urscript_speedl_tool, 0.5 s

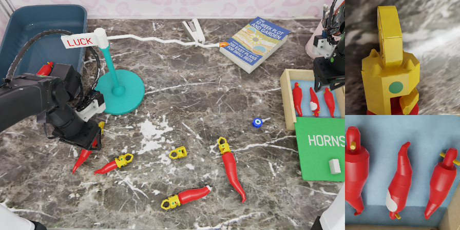R 415 623 406, 8 99 -8, 99 -7 10, 34. L -221 691 267, 22 97 -10, 90 -24 -35, 48. Camera 716, 0 89 46, 100 0 0

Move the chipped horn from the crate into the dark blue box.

speedl(in_tool([0.000, 0.000, 0.000, 0.00, 0.00, 0.00]), a=5) # right
rq_move(156) # right
speedl(in_tool([-0.016, 0.016, -0.051, 0.00, -0.06, -0.01]), a=5) # left
rq_move(116) # left
